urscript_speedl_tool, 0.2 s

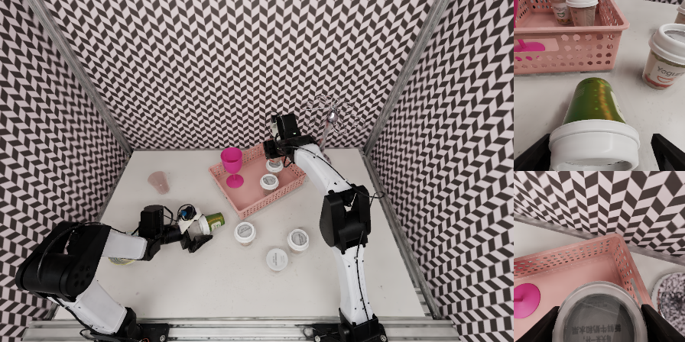R 66 623 635, -21 69 69, 95 -1 30, 72. L -195 754 366, 80 42 42, 47 -2 -88, 87. Camera 793, -1 77 64, 100 1 0

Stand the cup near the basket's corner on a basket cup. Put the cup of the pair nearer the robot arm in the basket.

speedl(in_tool([-0.004, 0.000, 0.008, 0.00, 0.00, 0.00]), a=5) # right
rq_move(66) # right
speedl(in_tool([0.002, 0.000, 0.010, -0.02, 0.02, -0.01]), a=5) # left
rq_move(15) # left
